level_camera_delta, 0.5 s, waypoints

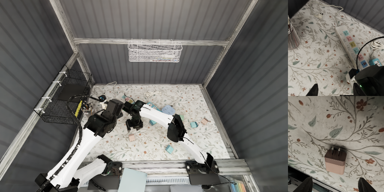R -70 810 340, -21 94 -26, 90 29 31, 63. L -176 600 374, -17 65 74, 88 -23 41, 48. Camera 887, 1 78 63, 100 -1 0

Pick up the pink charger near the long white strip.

R503503492497500497501 L500500500500500500499
